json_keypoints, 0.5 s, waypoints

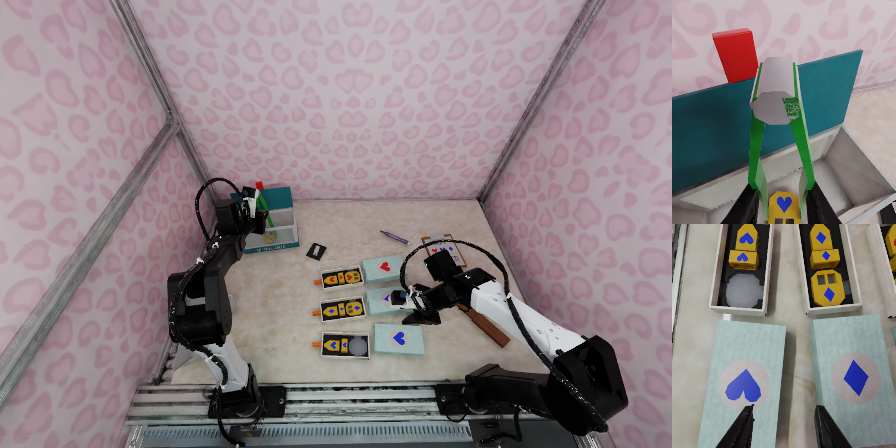R 197 -132 109, 0 55 -83, 100 2 2, 40. L 529 317 181, 87 -25 -42, -27 -96 2, 32. Camera -112 66 893, 64 0 -77, -1 -100 0
{"right": {"points": [197.0, -198.9, 208.7, 167.2, -133.1, 108.2, 227.6, -131.8, 109.3]}, "left": {"points": [424.1, 346.8, 232.2, 521.8, 292.0, 181.8, 535.5, 342.0, 180.8]}}

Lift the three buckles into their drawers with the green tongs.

{"right": {"points": [192.8, -198.4, 206.6, 159.8, -131.8, 107.8, 219.6, -129.3, 107.5]}, "left": {"points": [416.4, 326.1, 345.8, 523.6, 292.3, 298.9, 528.5, 333.8, 298.8]}}
